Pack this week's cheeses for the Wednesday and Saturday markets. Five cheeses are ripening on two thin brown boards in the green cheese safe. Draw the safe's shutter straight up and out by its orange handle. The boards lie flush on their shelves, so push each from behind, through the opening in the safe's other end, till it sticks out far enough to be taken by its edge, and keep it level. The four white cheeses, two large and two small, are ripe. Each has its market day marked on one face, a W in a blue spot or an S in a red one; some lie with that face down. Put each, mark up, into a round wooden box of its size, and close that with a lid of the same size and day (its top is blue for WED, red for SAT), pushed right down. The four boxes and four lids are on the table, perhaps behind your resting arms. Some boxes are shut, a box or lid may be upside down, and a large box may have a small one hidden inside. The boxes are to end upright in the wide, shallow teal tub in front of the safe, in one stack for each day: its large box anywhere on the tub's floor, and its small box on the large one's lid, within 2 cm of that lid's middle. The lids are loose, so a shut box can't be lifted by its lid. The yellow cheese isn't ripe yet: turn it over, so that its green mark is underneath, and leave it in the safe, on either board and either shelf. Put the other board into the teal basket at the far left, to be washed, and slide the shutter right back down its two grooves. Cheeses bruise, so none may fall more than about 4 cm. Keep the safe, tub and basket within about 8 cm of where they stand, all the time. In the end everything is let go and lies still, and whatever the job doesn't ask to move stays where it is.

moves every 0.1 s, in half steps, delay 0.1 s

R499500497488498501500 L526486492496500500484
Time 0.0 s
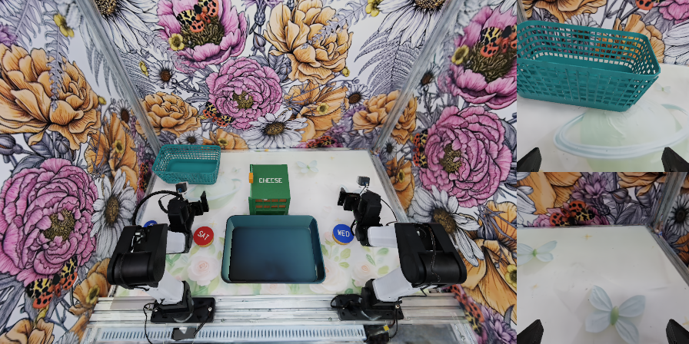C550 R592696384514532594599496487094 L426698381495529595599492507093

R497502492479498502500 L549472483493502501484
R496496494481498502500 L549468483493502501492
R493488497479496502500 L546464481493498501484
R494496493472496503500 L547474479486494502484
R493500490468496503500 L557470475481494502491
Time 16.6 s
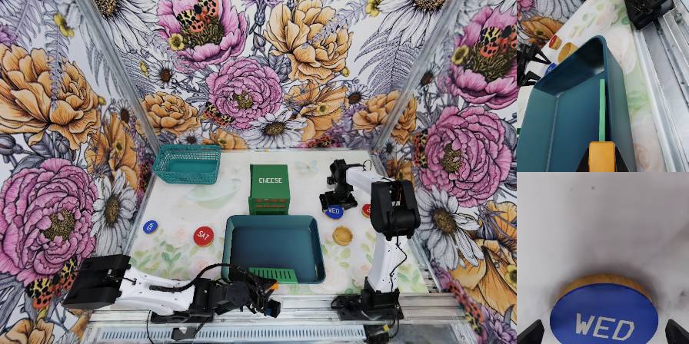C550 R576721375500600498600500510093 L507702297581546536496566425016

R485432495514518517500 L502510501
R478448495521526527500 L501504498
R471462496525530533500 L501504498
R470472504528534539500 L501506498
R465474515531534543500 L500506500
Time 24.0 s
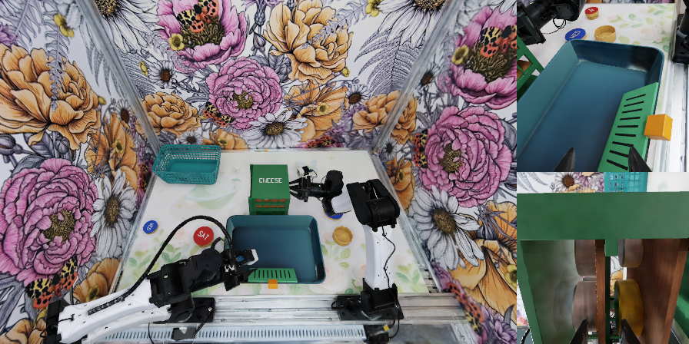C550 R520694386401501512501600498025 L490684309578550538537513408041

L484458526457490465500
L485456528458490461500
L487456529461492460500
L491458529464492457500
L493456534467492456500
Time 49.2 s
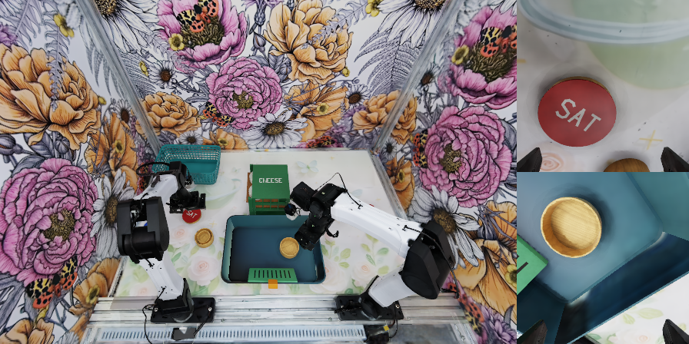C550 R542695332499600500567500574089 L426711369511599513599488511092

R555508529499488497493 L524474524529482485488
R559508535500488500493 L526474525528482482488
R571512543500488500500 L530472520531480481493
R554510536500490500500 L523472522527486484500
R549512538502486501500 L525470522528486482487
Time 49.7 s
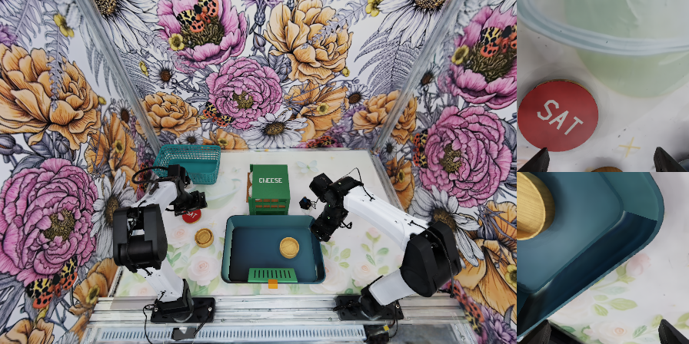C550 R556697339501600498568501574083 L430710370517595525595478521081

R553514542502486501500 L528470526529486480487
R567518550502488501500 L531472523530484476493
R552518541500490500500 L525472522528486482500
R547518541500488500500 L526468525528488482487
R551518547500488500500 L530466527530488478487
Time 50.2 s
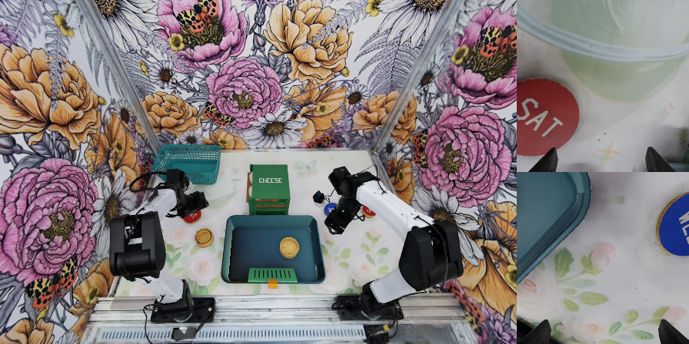C550 R567698345501600499567500574083 L433709371524590535590466527065

R566516558500488500500 L535464525531486475493
R551512552502490501500 L529466522527490479500
R549510553504488502500 L530464525528492477486
R555510553504488502500 L531462527530492476486
R567512561502490501500 L536464523530490472493
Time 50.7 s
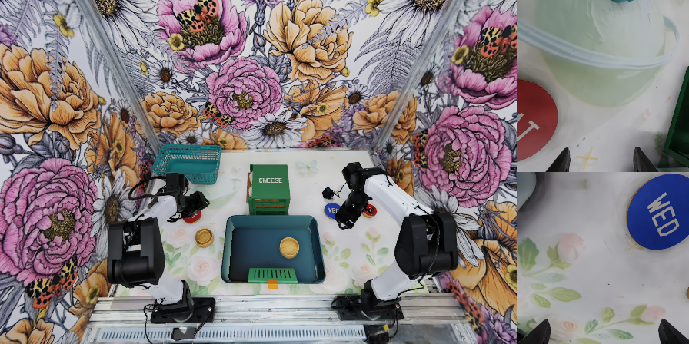C550 R578700352501600498565501576083 L437707372531584545583453530045

R552512550502492501500 L529464522527492479500
R551514547502490501500 L530458525528494477500
R556514550502488501500 L532456526531494475500
R570514558502490501500 L536456523531494470500
R558514546502492501500 L532460521528496477500
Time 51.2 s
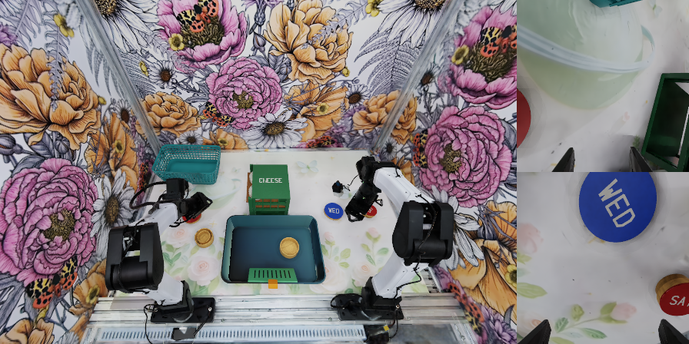C550 R590702360500600498565501576083 L442707373539575554574440531042

R556516545502490501500 L532454526529498476500
R557516548500490500500 L535452525530498472500
R570518558500490500500 L538452522532498468500
R557518539499492502500 L531454519529500476500
R556518532497492501500 L538446522531502470500
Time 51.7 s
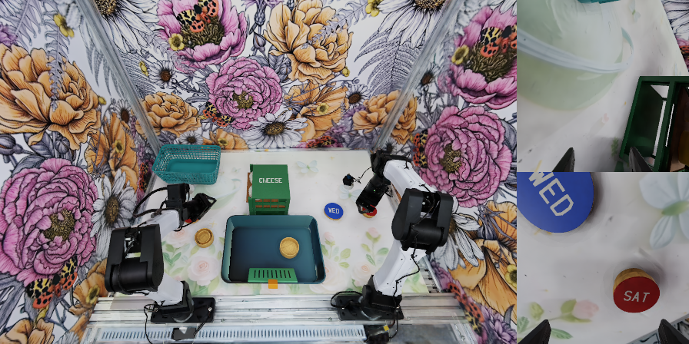C550 R603703370501600500565500576083 L446706374547565560562427529042

R557516535497492501500 L546440525534504463500
R544514533497492501500 L556442521534506454500
R527516517495494502500 L561442521534510450500
R509514500495494502500 L563442522530514448500
R504512500495494502500 L563438520533518447500
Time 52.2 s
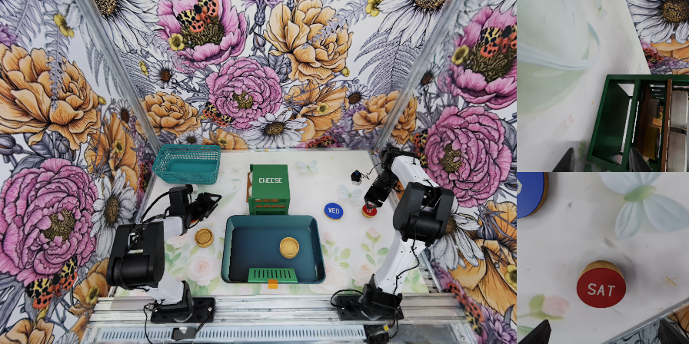C550 R611704375501600501564499577083 L453702376560546566543413521042

R504512500495496502500 L565430516532522449500
R504512502495496502500 L565428512531526450500
R502512501 L550430505530522463500
R500508500 L545432503527522469500
L539434500525522474500
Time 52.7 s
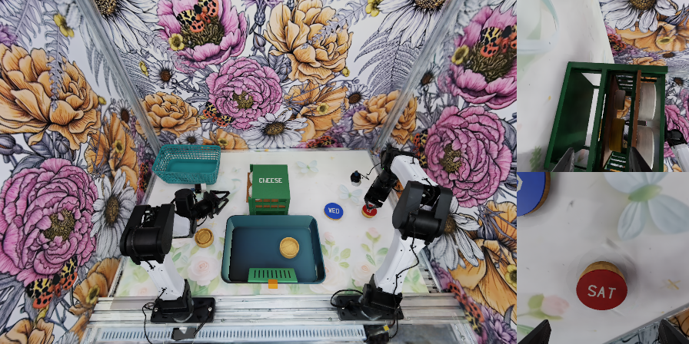C550 R611706375500600499562501578083 L463699379575522562518403513042

L539440500524522476500
L535446500523520479500
L528450497522516486500
L526454496521514488500
L526456496518514489500
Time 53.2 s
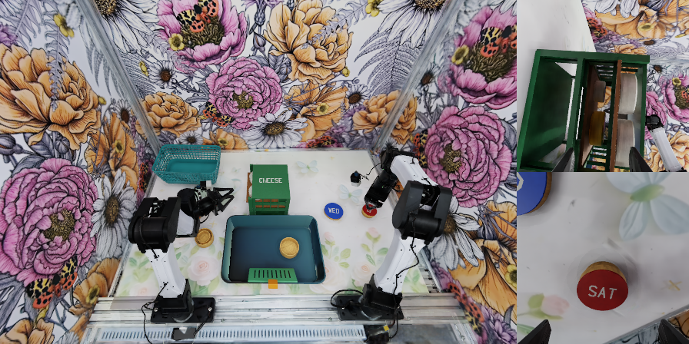C550 R611706375500600498562501579083 L468696380582511556507401509042

L528460497517516488500
L526462496517516488500
L520464494517512492500
L517468492516510494500
L512470492515506496500
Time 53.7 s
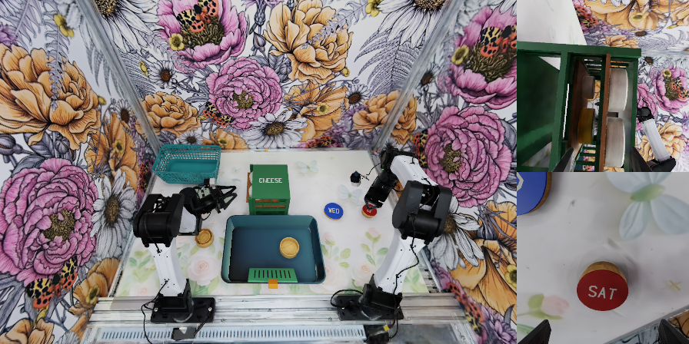C550 R611706375500600498562501579083 L471693381586504551501400506042

L510472493514506498500
L510476493514504498500
L509478495513504499500
L507480494513502499500
L503486497509502500500
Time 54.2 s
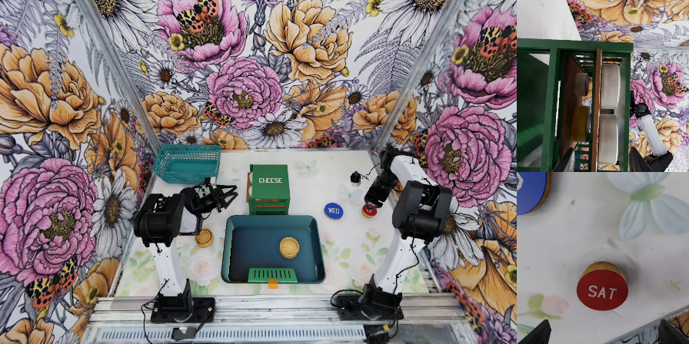C550 R611706375500600498562501579082 L472691381587502549500400504042

L501490498506500501500
L501496498
hold
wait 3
R506522492 L513508506
R512544483 L527518512
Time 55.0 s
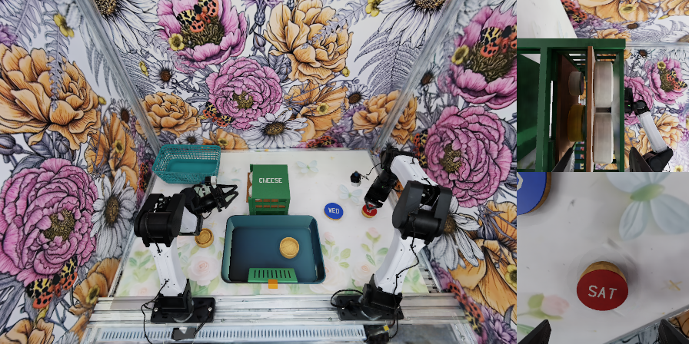C550 R611706375500600498562501579082 L473690380588500548500400500042

R511542485 L525518513
R506546492 L525522522
R501542507507496499500 L523520526
R498542504505496498500 L519514526503496499500
R498540504 L521510523
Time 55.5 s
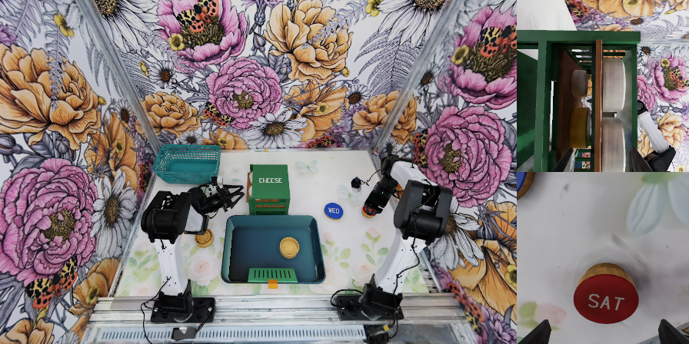C550 R613713372500600497563502578082 L479693382589500546500400500042

R499538506 L516504523
R498536504 L516502523
R497532501 L511504518
R497522501 L510510518
R497514501 L509512519496494500500
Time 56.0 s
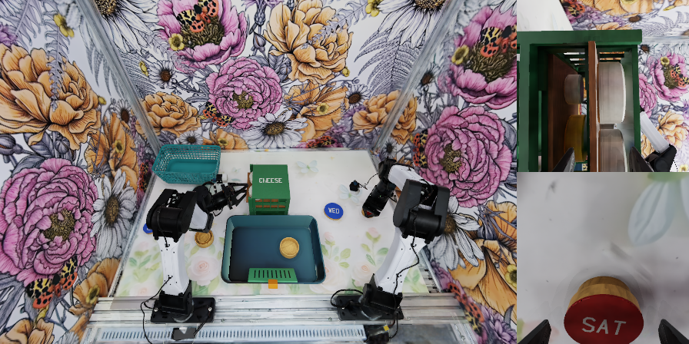C550 R613718373500600498563501578082 L483692384589498546499400498042

R496512498 L511512520496496500500
R495510496 L513512519495496502500
R495510496 L510514518493496501500
R495508496 L506518516493496501500
R496504498 L501518513493496501500
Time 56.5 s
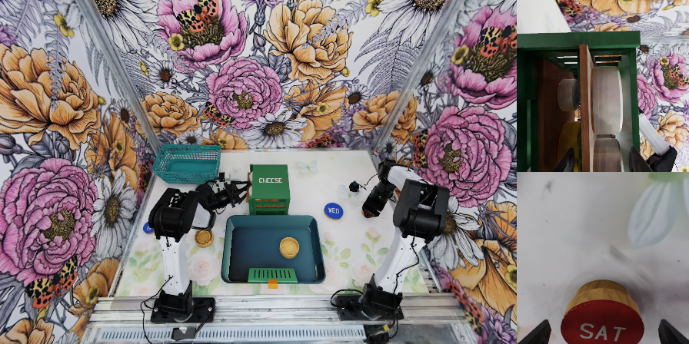C550 R613719373500600499563501578082 L486691385589498546499400496042

L497518512493496501500
L498518510493496501500
L498518510493496501500
L498518510493496501500
L499516508495496502500
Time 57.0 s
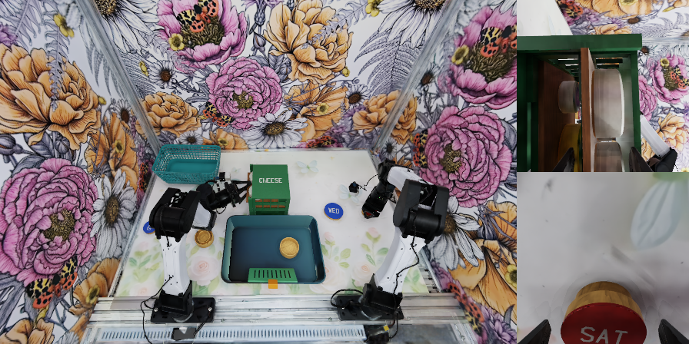C550 R613720373500600499562501578082 L486691386588498547499400497042

L498510505
L499504502
hold
hold
hold
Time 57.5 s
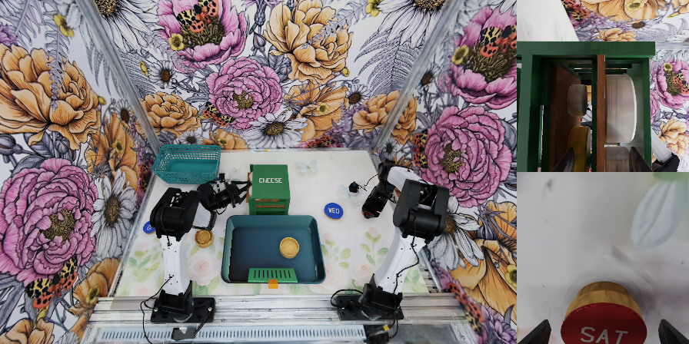C550 R613720373500600499562501578082 L486693387588500548500400500042

R501500498500500500467 L501500498500502500460
R501500498500500500467 L501500498500502500460
R500500500500500500483 L501498498500502500481
R500498500500500500493
R500498500500500500493
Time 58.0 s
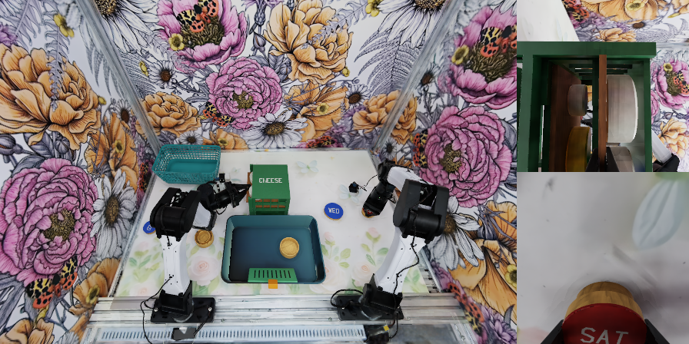C550 R613720373500600499562501578057 L486693387588500548500400500004

R502498501500500500493
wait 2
R499486502
R499472502
R500446500 L493496501
R503422503 L485494500
R491412485 L468494499
R478408461503504499490 L450494499
R475424454 L450494499
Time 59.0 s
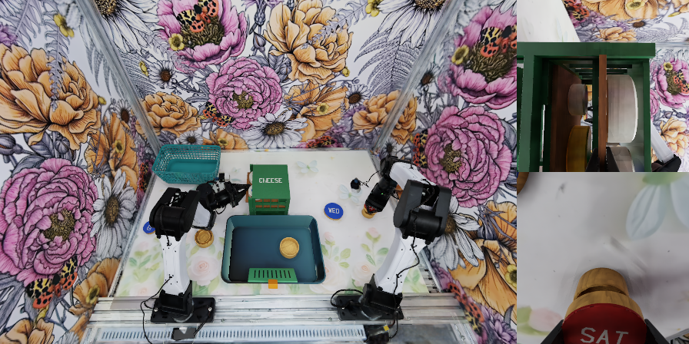C550 R613713372500600498562501578057 L484693387588500547500400500004

R466462439500508500490 L445494499
R460502429497510501490 L444494497
R456522423497512501490 L438494496
R462530443504514500490 L429494496
R469536462511514496490 L426494495
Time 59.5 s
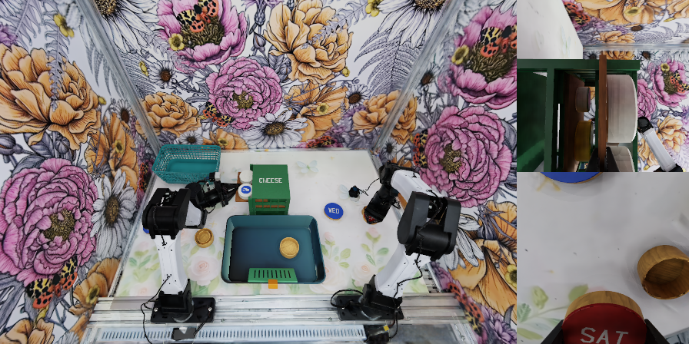C550 R605710357499600493564506577057 L473693388588500547500400500004

R476536476512514497490 L434492494
R486542496512510497490 L430492495
R496548514514508498490 L423492496
R501544522514506498490 L413484498
R501542522512506499490 L410478499
